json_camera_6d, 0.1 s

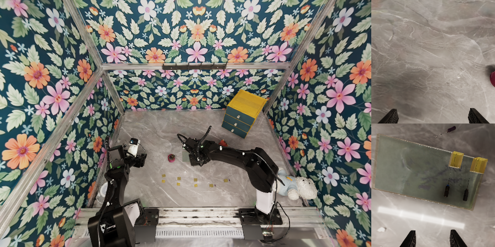R 69 224 902, -4 40 92, 97 -19 12, 34. L -262 175 865, 21 -16 96, 97 19 -18, 70. Camera 906, -1 -63 -78
{"right": {"position": [0.069, 0.224, 0.902], "rotation": [-0.220, -0.897, 0.383, 0.975, -0.186, 0.124], "gripper": 0.034}, "left": {"position": [-0.262, 0.175, 0.865], "rotation": [0.151, -0.969, -0.196, 0.967, 0.186, -0.175], "gripper": 0.070}}

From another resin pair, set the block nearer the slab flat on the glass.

{"right": {"position": [0.070, 0.252, 0.874], "rotation": [-0.131, -0.933, 0.336, 0.991, -0.110, 0.080], "gripper": 0.034}, "left": {"position": [-0.262, 0.175, 0.865], "rotation": [0.152, -0.969, -0.196, 0.966, 0.187, -0.176], "gripper": 0.070}}
